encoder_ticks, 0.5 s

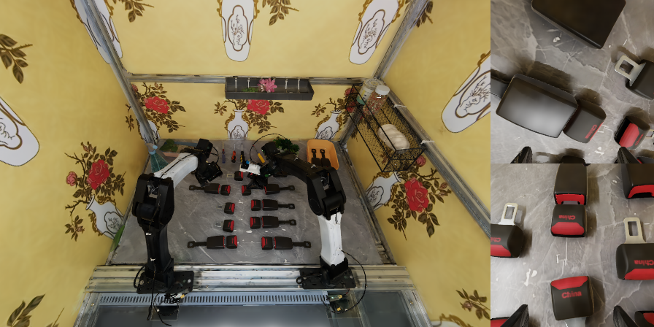R joints 23 124 95 -40 -39 -53, 404 -20 85, 0 67 -74, 99 -8 -7, 65. L joints -17 115 90 -50 11 -46, 415 148 92, 19 -26 -95, 42 -85 32, 66. Camera -137 26 899, 63 -3 -78, -3 -100 1
2313,3459,3126,1592,1608,1447,65,1858,3357,3071,1482,2175,1528,66

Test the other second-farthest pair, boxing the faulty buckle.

2269,3450,3113,1576,1540,1338,66,1813,3313,3009,1598,2265,1793,67
